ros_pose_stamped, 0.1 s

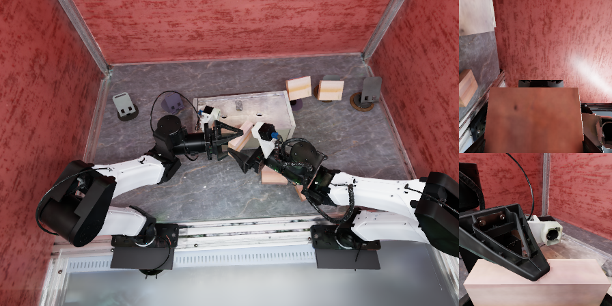R 222 13 226, 58 81 -6, 81 -58 0, 86. L 224 24 221, 12 -99 -2, 0 -2 100, 72. Camera -138 35 845, 46 2 -89, 1 -100 -1
right_pose: {position: {x: 0.2217, y: 0.0125, z: 0.2259}, orientation: {x: -0.646, y: -0.333, z: -0.611, w: 0.314}}
right_gripper: {position: 0.0858}
left_pose: {position: {x: 0.2236, y: 0.0240, z: 0.2211}, orientation: {x: 0.712, y: 0.039, z: 0.043, w: 0.700}}
left_gripper: {position: 0.0724}

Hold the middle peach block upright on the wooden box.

right_pose: {position: {x: 0.2216, y: 0.0125, z: 0.2259}, orientation: {x: -0.646, y: -0.334, z: -0.611, w: 0.315}}
right_gripper: {position: 0.0455}
left_pose: {position: {x: 0.2235, y: 0.0240, z: 0.2211}, orientation: {x: 0.712, y: 0.039, z: 0.043, w: 0.700}}
left_gripper: {position: 0.0378}
